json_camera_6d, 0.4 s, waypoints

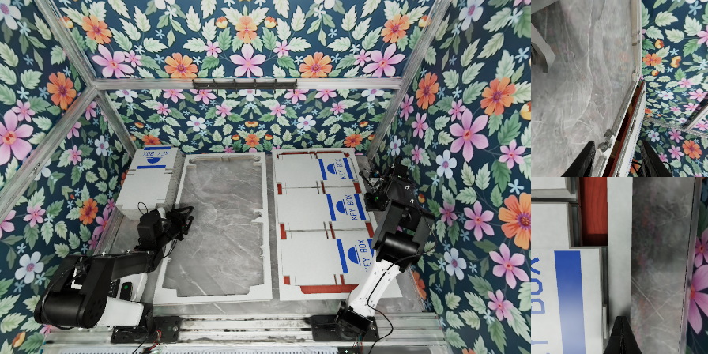R 419 118 986, 0 36 93, 100 -1 1, 0. L -280 136 925, 40 -42 81, 14 -85 -51, 43. Camera 916, 0 -62 -79
{"right": {"position": [0.419, 0.118, 0.986], "rotation": [-0.015, -0.933, 0.359, 1.000, -0.013, 0.007], "gripper": 0.000}, "left": {"position": [-0.280, 0.136, 0.925], "rotation": [-0.904, -0.319, 0.285, 0.140, -0.850, -0.509], "gripper": 0.043}}

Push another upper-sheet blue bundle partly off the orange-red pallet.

{"right": {"position": [0.383, 0.118, 0.985], "rotation": [-0.012, -0.934, 0.358, 1.000, -0.013, 0.001], "gripper": 0.000}, "left": {"position": [-0.209, 0.131, 0.938], "rotation": [-0.762, -0.490, 0.423, 0.194, -0.796, -0.573], "gripper": 0.044}}
